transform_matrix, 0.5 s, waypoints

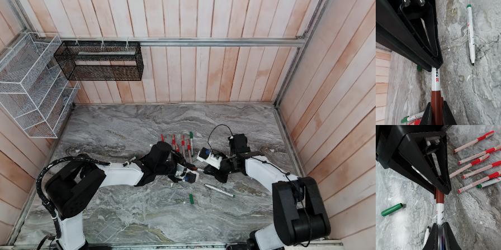R 288 -147 82, 21 67 -72, 95 -32 -2, 9. L 308 -87 73, 26 -81 -52, -68 23 -70, 13. Camera -129 -61 878, 64 -1 -77, -2 -100 0
right matrix: 0.241 0.947 0.212 0.288 0.674 -0.321 0.665 -0.147 0.698 -0.017 -0.716 0.082; gripper: 0.009
left matrix: -0.686 -0.679 0.262 0.308 -0.536 0.227 -0.813 -0.087 0.492 -0.698 -0.520 0.073; gripper: 0.013

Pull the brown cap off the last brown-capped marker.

right matrix: 0.243 0.948 0.207 0.287 0.678 -0.318 0.663 -0.147 0.694 -0.021 -0.720 0.081; gripper: 0.000
left matrix: -0.688 -0.678 0.259 0.316 -0.534 0.231 -0.814 -0.052 0.492 -0.698 -0.520 0.075; gripper: 0.000
